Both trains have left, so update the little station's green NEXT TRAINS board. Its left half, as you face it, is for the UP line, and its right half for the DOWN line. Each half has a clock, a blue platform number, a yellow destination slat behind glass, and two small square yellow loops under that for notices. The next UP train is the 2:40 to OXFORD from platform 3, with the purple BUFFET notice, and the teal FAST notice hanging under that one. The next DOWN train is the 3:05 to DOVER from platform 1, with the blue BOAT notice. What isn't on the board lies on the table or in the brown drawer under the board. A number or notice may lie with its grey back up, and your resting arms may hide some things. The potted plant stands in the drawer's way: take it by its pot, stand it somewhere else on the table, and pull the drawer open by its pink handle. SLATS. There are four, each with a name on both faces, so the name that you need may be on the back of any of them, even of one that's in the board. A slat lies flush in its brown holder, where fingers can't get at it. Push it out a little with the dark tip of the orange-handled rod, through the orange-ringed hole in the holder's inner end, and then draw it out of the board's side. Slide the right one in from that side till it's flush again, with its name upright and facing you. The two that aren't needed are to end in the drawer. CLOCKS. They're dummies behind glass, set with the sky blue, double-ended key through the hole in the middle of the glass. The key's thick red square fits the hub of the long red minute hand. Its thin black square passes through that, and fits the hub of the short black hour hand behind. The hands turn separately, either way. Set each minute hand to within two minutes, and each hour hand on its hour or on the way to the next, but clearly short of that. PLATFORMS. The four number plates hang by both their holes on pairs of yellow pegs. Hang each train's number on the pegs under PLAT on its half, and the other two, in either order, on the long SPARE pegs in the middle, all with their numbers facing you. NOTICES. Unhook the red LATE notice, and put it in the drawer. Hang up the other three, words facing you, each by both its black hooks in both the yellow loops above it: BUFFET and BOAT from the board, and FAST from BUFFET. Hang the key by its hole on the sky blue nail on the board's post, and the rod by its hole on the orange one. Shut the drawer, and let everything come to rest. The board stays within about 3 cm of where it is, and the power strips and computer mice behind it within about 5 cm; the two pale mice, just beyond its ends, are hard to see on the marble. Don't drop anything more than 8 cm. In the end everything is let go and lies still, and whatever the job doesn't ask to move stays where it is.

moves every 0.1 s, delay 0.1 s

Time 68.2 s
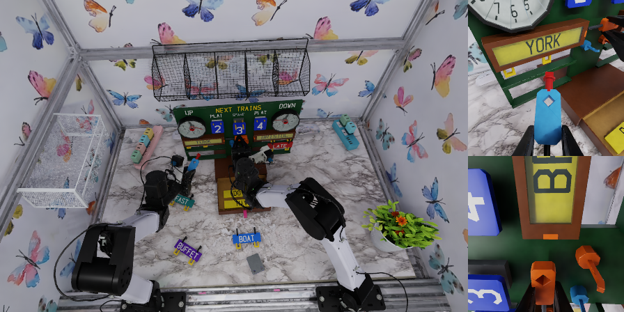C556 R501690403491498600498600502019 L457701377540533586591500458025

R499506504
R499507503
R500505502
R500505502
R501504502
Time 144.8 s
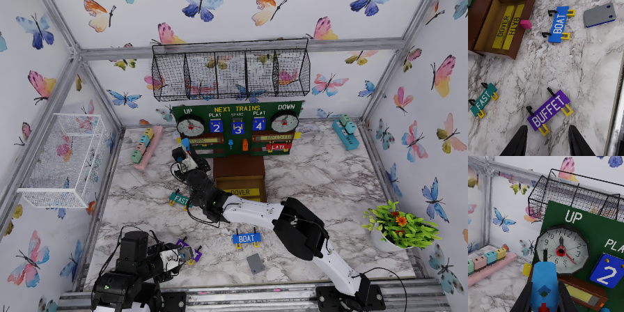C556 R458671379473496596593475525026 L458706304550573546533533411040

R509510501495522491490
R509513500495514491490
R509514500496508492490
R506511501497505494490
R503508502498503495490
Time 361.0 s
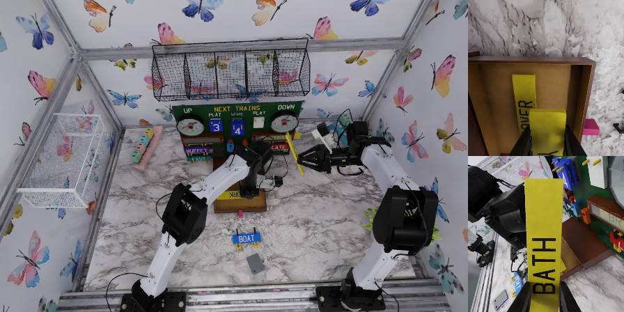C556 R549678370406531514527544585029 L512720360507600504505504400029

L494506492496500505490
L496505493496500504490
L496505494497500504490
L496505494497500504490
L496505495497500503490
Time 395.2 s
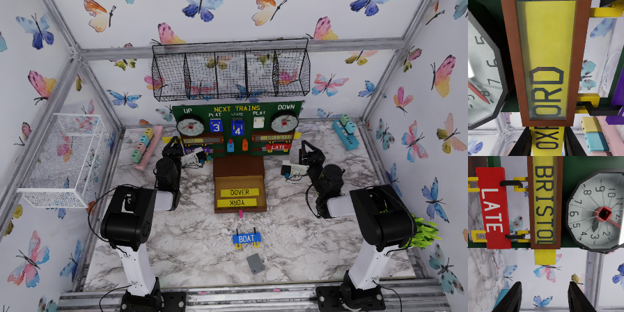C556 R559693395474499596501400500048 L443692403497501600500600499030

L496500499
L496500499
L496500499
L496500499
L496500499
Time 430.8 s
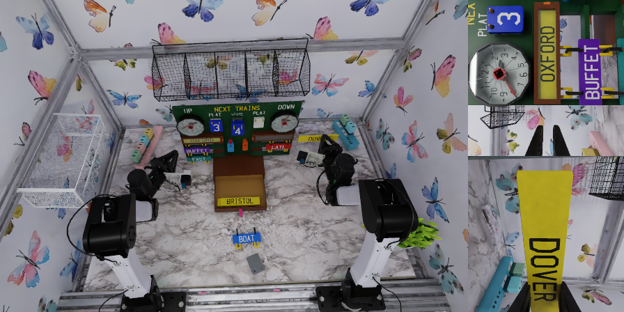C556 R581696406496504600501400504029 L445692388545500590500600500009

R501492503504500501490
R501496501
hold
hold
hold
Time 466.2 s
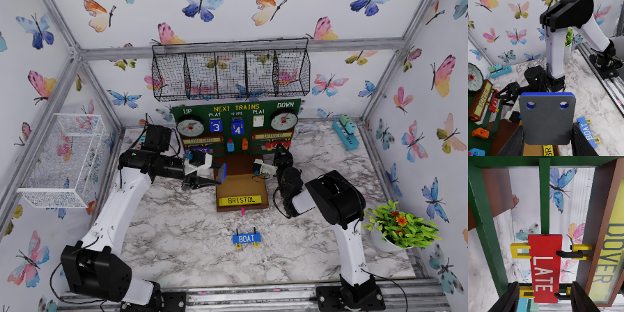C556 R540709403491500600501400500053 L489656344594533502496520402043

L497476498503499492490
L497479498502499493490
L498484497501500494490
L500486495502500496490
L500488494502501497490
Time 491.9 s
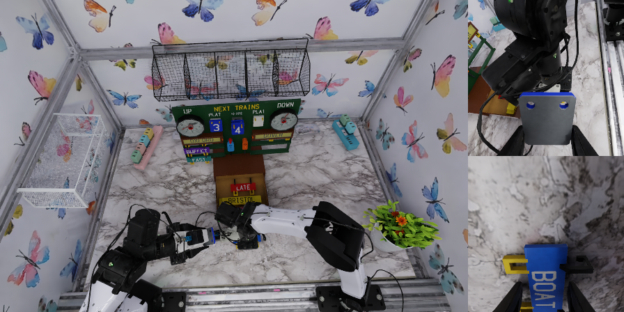C556 R507735322500599511494489599040 L478684309578553534523527406043

R499499500500499500486
R499500500500499500489
R500500500500500500489
R500500500500500500489
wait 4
R500490500
R500481500
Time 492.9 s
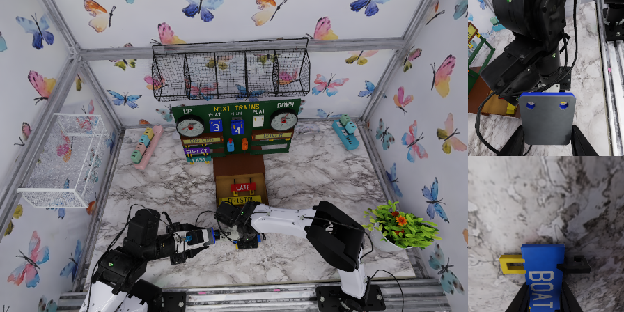C556 R507734322499599511493489599031 L478684309578553534523527406043

R503468508503500500490
R508458516506500500490
R514462529512500500490
R517468538516500501490
R519478542518500501490
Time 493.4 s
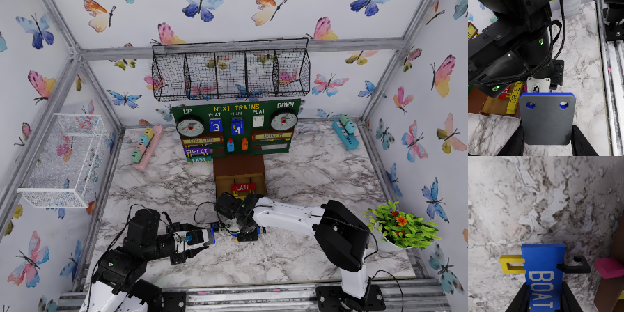C556 R507726328499599516494484598031 L478684309578553534523527406043

R518484544520499501490
R518486545522499501490
R514485543521499501490
R512481545523499503490
R511479547525499503490
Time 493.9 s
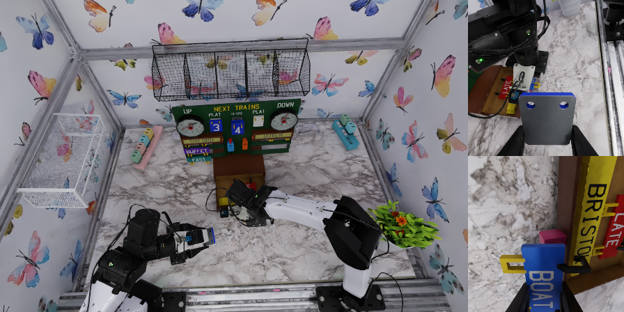C556 R514724344500594535494465593031 L478684309578553534523527406043

R511480542523499503490
R511478545525499503490
R512477547526499504490
R510477541524499504490
R512475543526500504490
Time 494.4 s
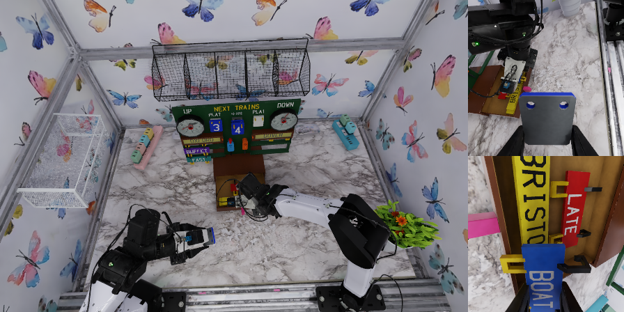C556 R520722358498583555493445583031 L478684309578553534523527406043

R514474546528501504490
R512475538524501504490
R511471540527500505490
R510468543530499505490
R508472534525500505490
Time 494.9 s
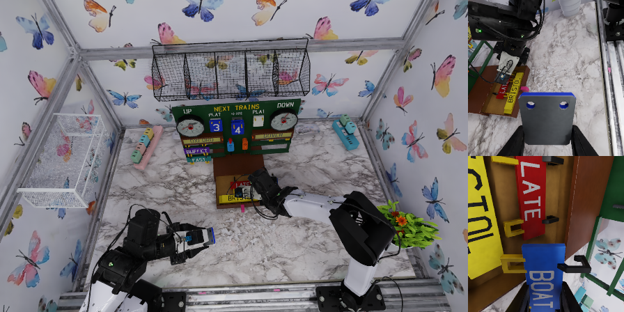C556 R525721372496569573493427568031 L478684309578553534523527406043

R510470536527501505490
R511471538529500505490
R516476539531500504490
R520477538532501504490
R511474528527500504490
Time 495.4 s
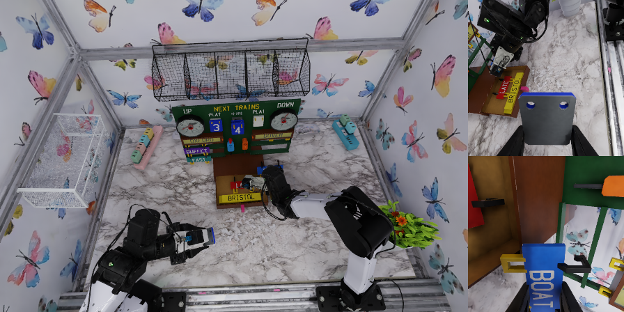C556 R532718385495547588495412547031 L478684309578553534523527406043

R506468524527498505490
R506465522526498506490
R508464525527499508490
R510464526525501509490
R511462525524502510490
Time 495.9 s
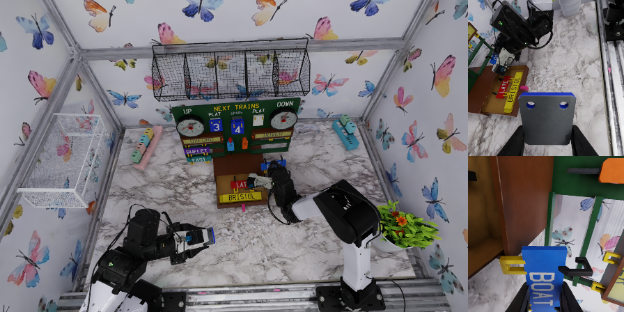C556 R535718390492531595491405530031 L478684309578553534523527406043

R512461522523502509490
R513461520523503509490
R515460519523503509490
R516459519523504509490
R517458519523504509490
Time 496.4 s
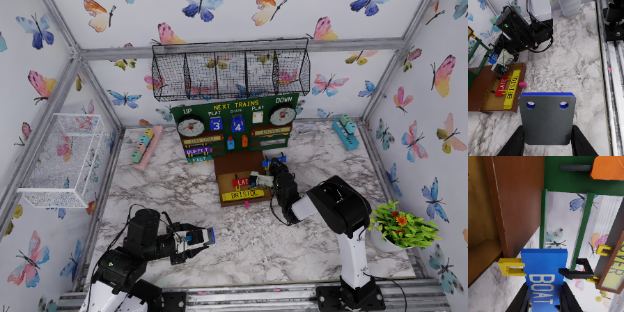C556 R536718394489520597493402519031 L478684309578553534523527406043

R517458517522504509490
R516458515519505509490
R515459514517505508490
R514459513516506508490
R514459513516506508490
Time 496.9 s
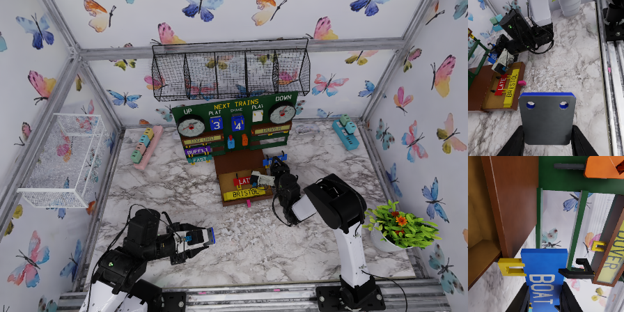C556 R536718395487514598494401513031 L478684309578553534523527406043

R514459513516506508490
R514459513515506508490
R514459513515506508490
R514459513515506509490
R514459513515506509490
R514459513515506509490
R515459513515506509490
R514459513515506509490
R514459513515506508490
R500500500500500500490
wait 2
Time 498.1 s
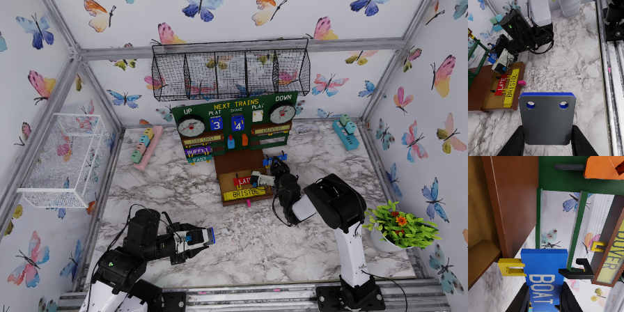C556 R536718396486514598493401513031 L478684309578553534523527406043

R501496501
R501496501
R501496501
R504492498
R507489495
R508479495503501502490
R509469495504502502490
R506457497506502503490
R504451498508503504490
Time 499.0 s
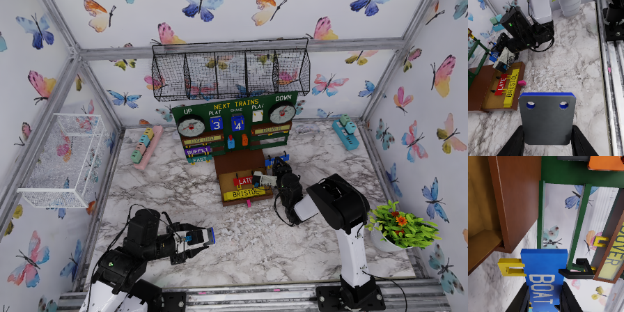C556 R538716395488515598493401514031 L478684309578553534523527406043

R504465497505502503490
R504481496503502502490
R502491496
R502492496
R502492496
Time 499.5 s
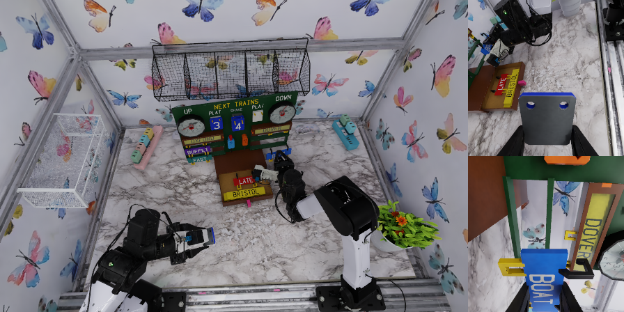C556 R539708396489510599495401509031 L478684309578553534523527406043

R502492496
R501491496
R500491497
R500493499
R500498499
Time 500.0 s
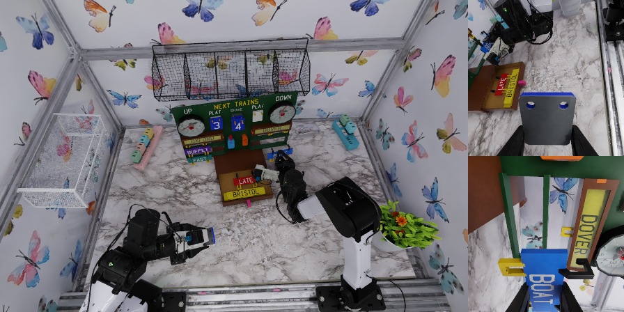C556 R540706395490509599496400509031 L478684309578553534523527406043

R500500500
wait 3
R501501510502501501490
R502501519504503502490
R502502525505503502490
R502505520504503502490
R504508516503503501490
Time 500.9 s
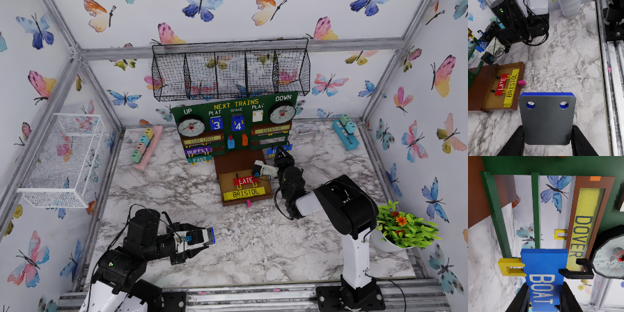C556 R540705399491505600498400505031 L478684309578553534523527406043

R503508515503502501490
R502507516503502501490
R503507515503502501490
R502506513502502501490
R502507513502502501490
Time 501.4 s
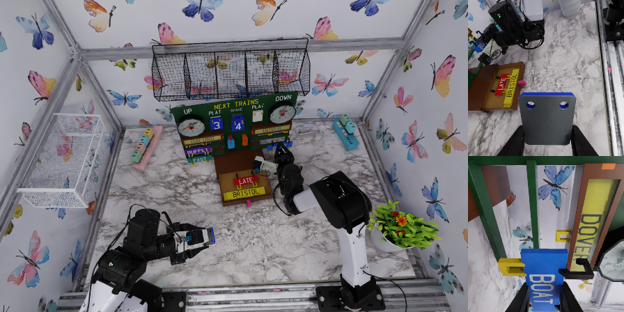C556 R540705404494502600500400502031 L478684309578553534523527406043

R502507513502502501490
R503508512
R503509509
R502509506
R501509505
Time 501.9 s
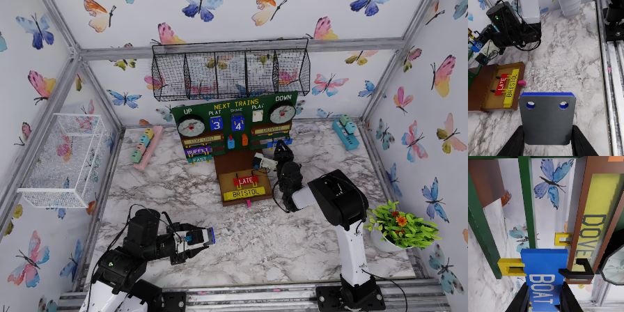C556 R541705407495499600501400500031 L478684309578553534523527406043

R501509505
R500509504
R501508504
R501508503
R501504502
hold
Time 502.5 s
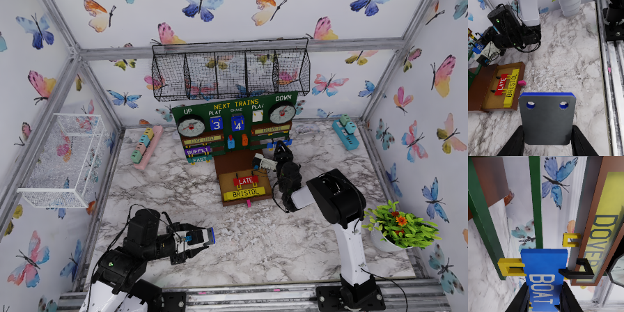C556 R541707408496500600501400500031 L478684309578553534523527406043

hold
hold
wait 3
R500501503
R499501506
R499501509
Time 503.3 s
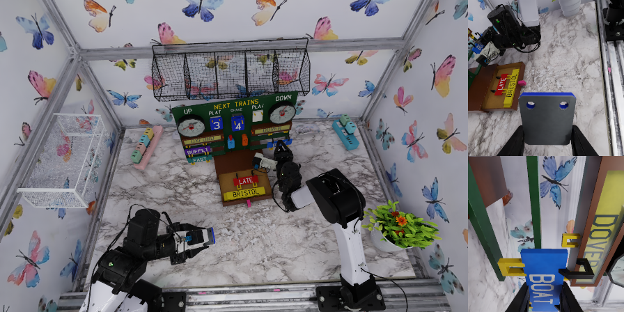C556 R541707408496499600501400499031 L478684309578553534523527406043

R499503510499501499490
R499505507
R499507505497500498490
R500509503497500498490
R500509503497500498490
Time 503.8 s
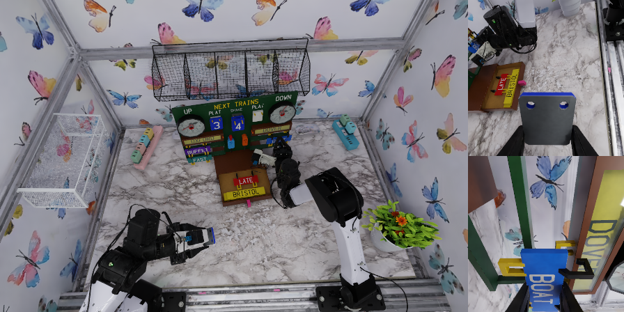C556 R540705411497496600502400497031 L478684309578553534523527406043

R500509503497500498490
R499507502497500498490
R499506502497500498490
R499506502497500498490
R500507501497500498490
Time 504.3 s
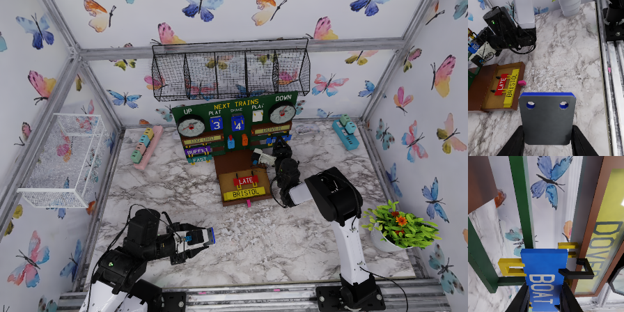C556 R540705412497497600502400497031 L478684309578553534523527406043

R500507500497500498490
R500508500497500498490
R500508500497500498490
R500507500497500498490
R500505500
R500503500
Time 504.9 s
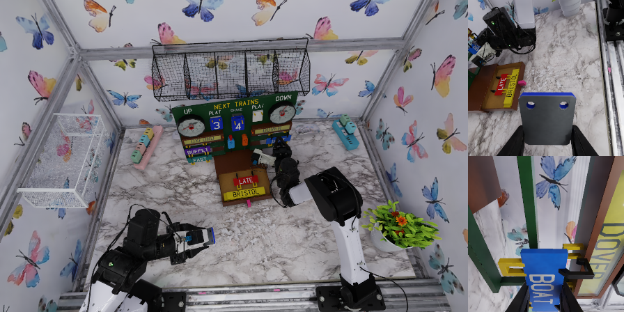C556 R540707412497498600502400499031 L478684309578553534523527406043

hold
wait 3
R500499501
R500499502
R500499503
R499499504
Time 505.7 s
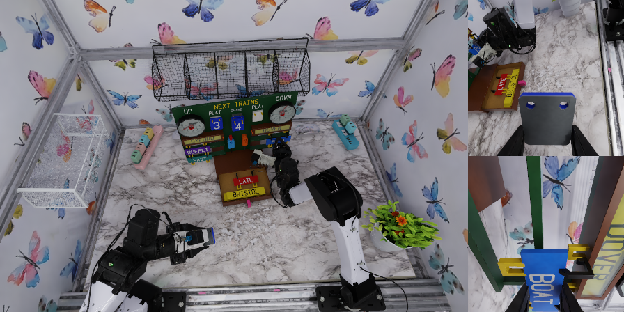C556 R540707412497500600500400500031 L478684309578553534523527406043

R499499504
R499500502
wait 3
R500500502
R499500503
R499500504
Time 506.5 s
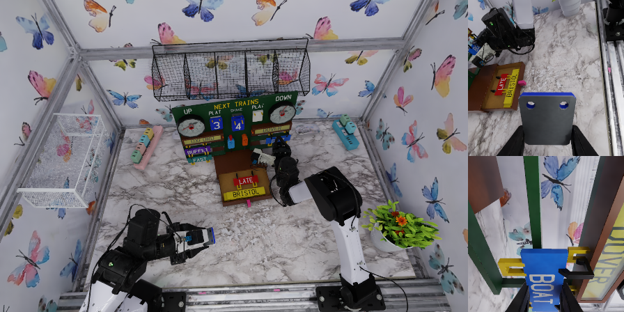C556 R540707413497499600500400499031 L478684309578553534523527406043

R499500503
R499500502
hold
hold
hold
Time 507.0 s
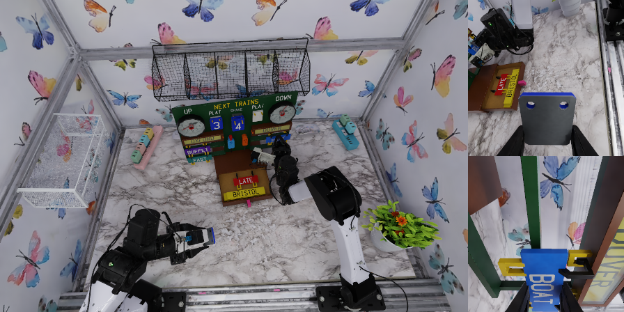C556 R540707414497499600500400499031 L478684309578553534523527406043

hold
R499500501
R499499502
R499499503
R499500503
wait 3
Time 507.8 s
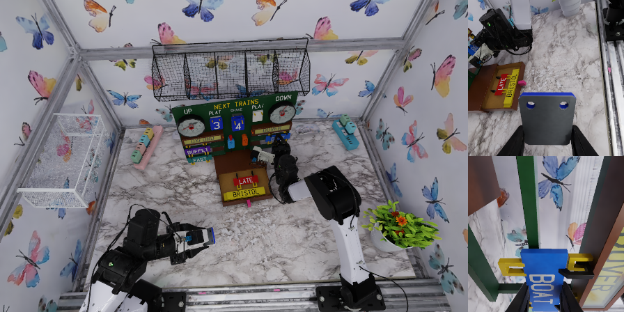C556 R540707415497499600501400499031 L478684309578553534523527406043

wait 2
R499500501
R499500504
R499500503
R499500502
hold
